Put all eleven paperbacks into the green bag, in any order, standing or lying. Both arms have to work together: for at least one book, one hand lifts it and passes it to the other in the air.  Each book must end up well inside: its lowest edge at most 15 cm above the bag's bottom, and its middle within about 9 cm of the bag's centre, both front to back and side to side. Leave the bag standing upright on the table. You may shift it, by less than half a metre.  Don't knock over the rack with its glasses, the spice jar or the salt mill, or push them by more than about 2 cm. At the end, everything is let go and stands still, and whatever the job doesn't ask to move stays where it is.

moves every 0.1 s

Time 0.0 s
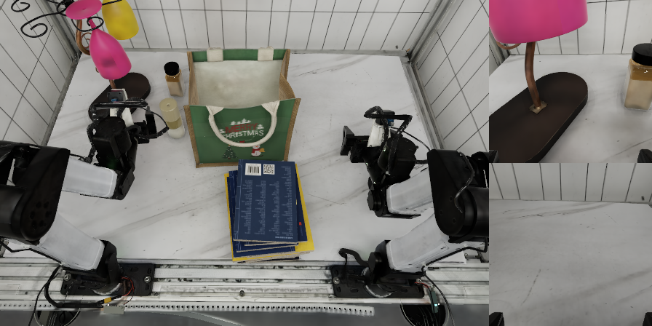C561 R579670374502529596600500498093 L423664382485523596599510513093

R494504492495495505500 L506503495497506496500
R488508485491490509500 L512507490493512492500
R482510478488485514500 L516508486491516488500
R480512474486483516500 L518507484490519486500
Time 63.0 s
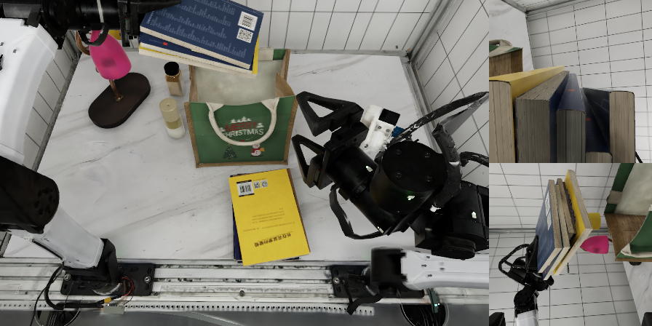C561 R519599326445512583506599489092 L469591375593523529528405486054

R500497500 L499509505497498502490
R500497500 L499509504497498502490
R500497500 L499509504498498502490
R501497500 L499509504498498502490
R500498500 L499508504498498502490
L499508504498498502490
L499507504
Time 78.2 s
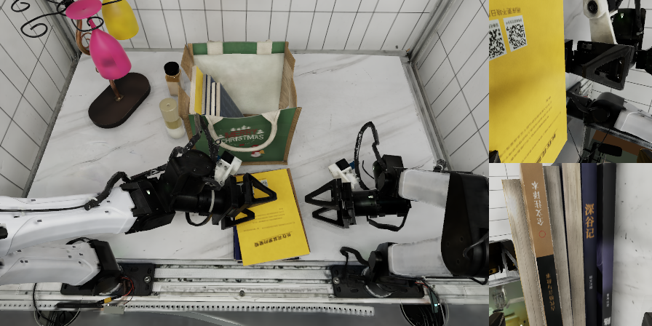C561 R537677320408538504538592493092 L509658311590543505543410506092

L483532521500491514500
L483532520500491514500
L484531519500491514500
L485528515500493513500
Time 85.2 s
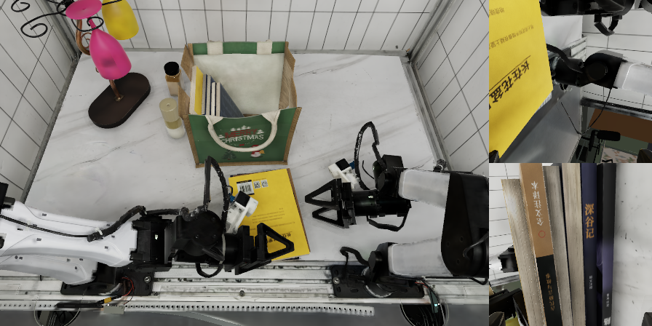C561 R537677320408538504538592493092 L516657287593536501536407499092

L496510506500498505500
L496510505500498506500
L495508502500498507500
L493506500500498508500
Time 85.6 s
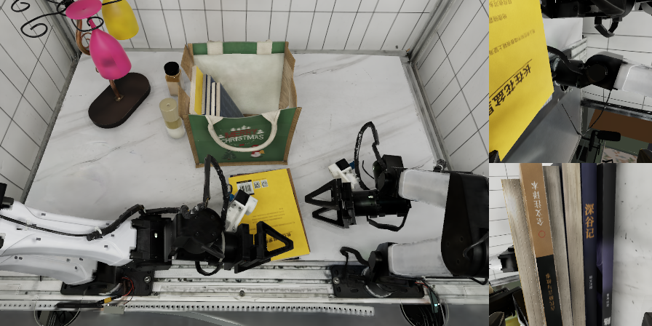C561 R537677320408538504538592493092 L516657287593536501536407499092

L491501498500500508500
L489495496499501508500
L483491499499504506500
L477488502499506504500
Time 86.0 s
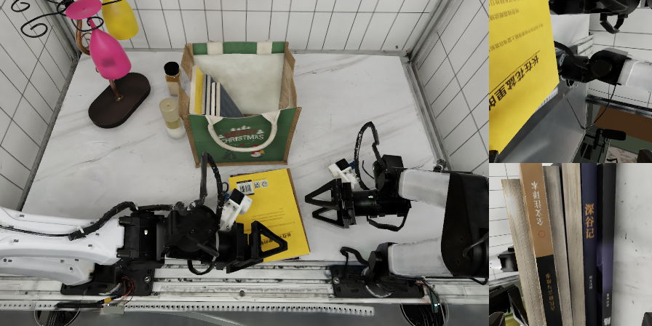C561 R537677320408538504538592493092 L512656287591541499541409499092

L469492510500507502500
L463499513499508502500
L466508510499508504500
L466513509499508504500
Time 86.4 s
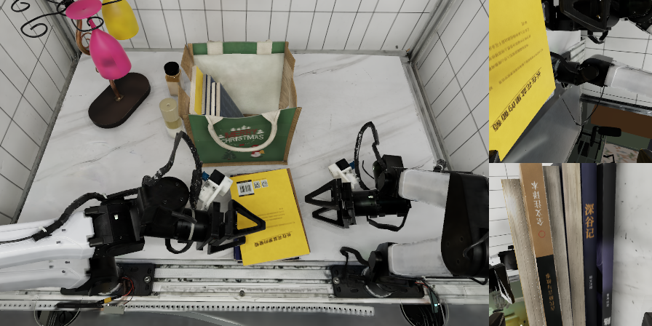C561 R537677320408538504538592493092 L502651295593537498537407497092

L467510510499507503500
L469507511499506502500
L472504515501503499500
L476504518502502497500
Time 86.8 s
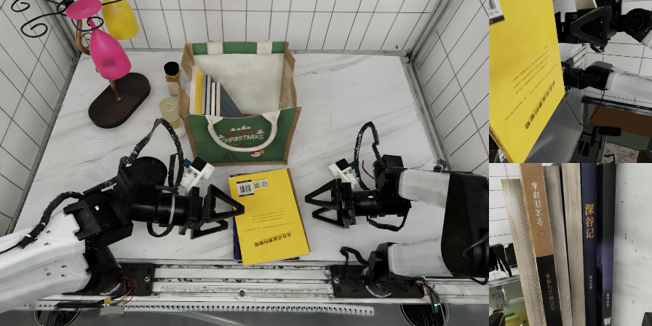C561 R537677320408538504538592493092 L493651302593536499536407496092

L480505517502501497500
L489510518504499495500
L496515517506497493500
L500524516506496492500
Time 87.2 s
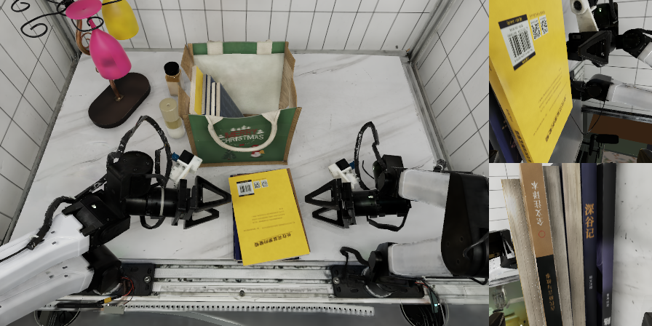C561 R537677320408538504538592493092 L487657310595532505532405496092

L501525517506495492500
L503510513507497492500
L503503510505498493500
L503499506503499495500
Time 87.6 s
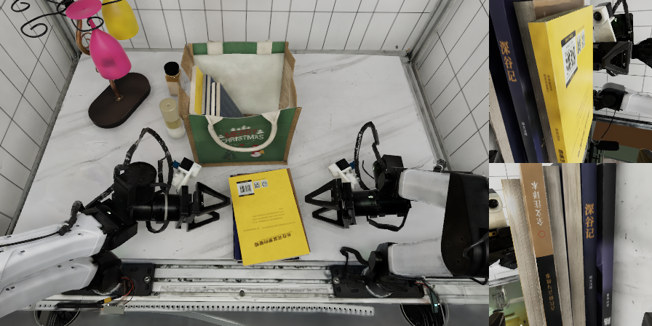C561 R537677320408538504538592493092 L487666313595529508530405495092

L501505503499499498500
L499511501497499500500
L499511501496498501500
L499510501496498501500
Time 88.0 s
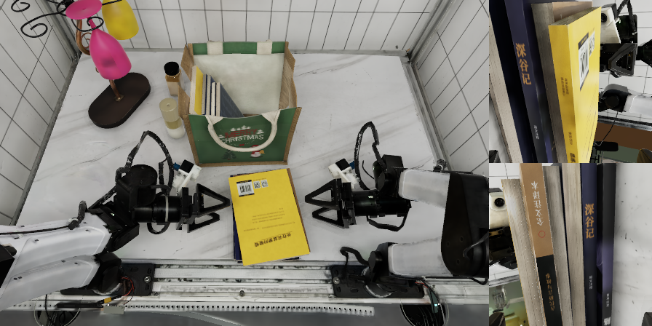C561 R537677320408538504538592493092 L487669313595530508530405497092

L499508501496498501500
L499509501496498501500
L499510501496498501500
L498511501496498502500
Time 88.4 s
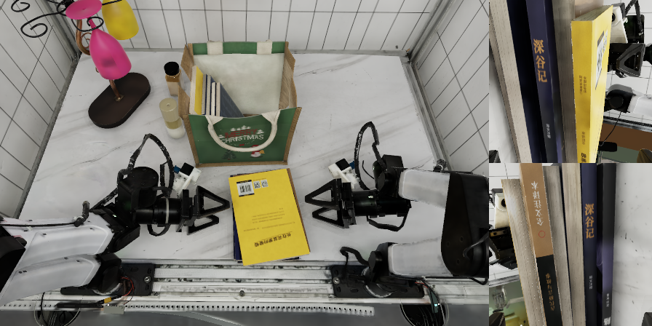C561 R537677320408538504538592493092 L486672313595531508531405499092

L499507502497498501500
L500503503
L500502502
L500502502
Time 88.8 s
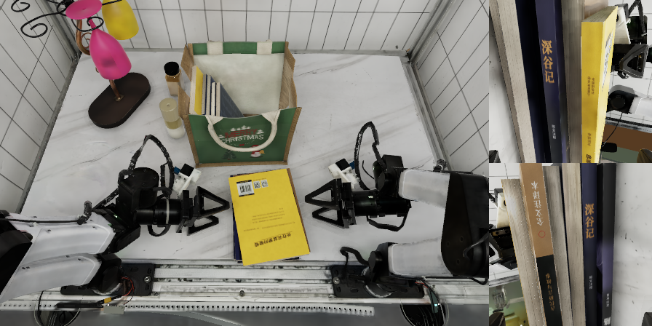C561 R537677320408538504538592493092 L486673313595531508532405500092

L499502502
L499502501
L499502501
L500502500
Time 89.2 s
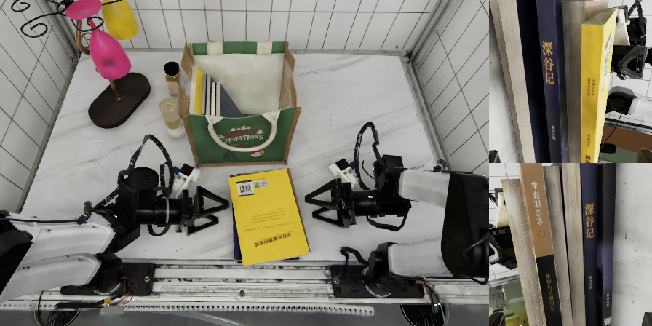C561 R537677320408538504538592493092 L486672313595531509531405501092

L500502500
L500502501
L500502500
hold
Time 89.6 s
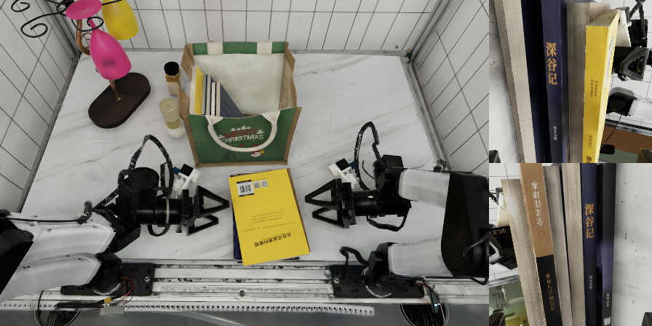C561 R537677320408538504538592493092 L486673313594532509532405502092

hold
hold
hold
hold
L497503491494501506500
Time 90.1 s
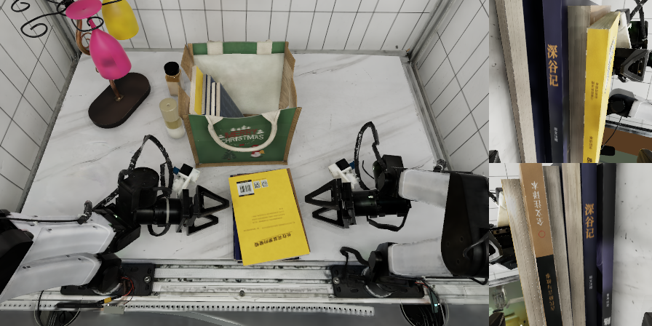C561 R537677320408538504538592493092 L486673313594533509532405503092

L493506483489500512500
L495492481490500513500
L499479483493500513500
L506469486496498511500
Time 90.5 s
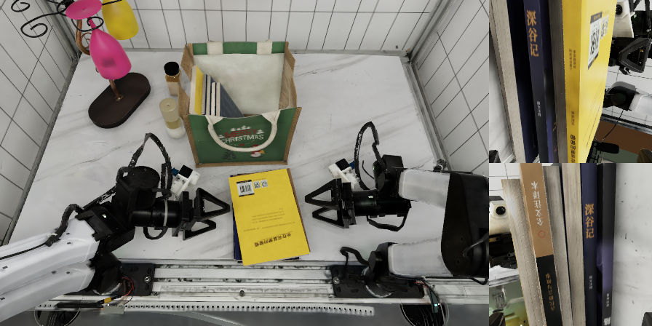C561 R537677320408538504538592493092 L486666308592539507538408504092

L511463486498496509500
L522466483499494506500
L531469483501491503500
L534478483501491502500
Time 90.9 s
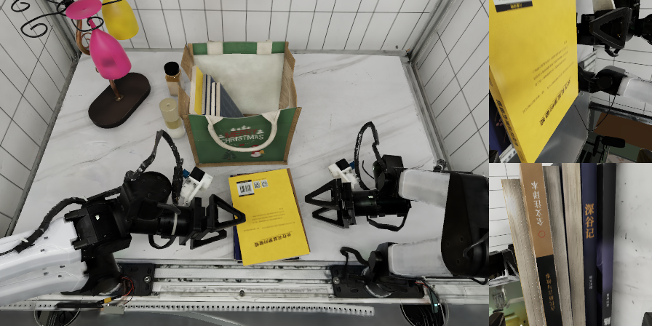C561 R537677320408538504538592493092 L495655298591542503542409501092

L534484487501490501500
L533484491501490499500
L535479489502492497500
L536476484502495495500
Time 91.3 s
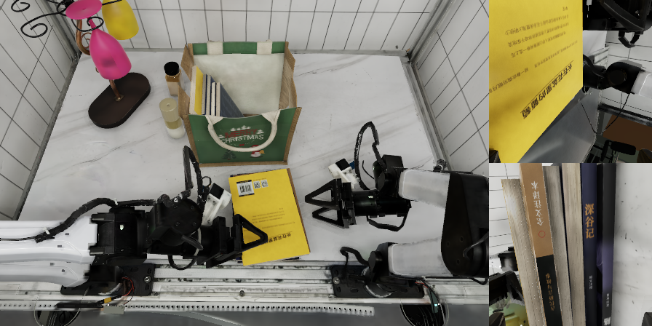C561 R537677320408538504538592493092 L504657289587549505549413502092

L538474481502497494500
L528477489501496494500
L529482488501498494500
L531486485500500494500
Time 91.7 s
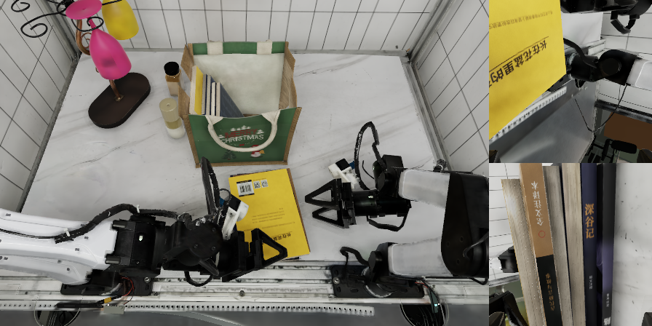C561 R537677320408538504538592493092 L511655283587549504549413501092

L531495486500502494500
L527500488500503494500
L519503498500502494500
L514506502500502495500
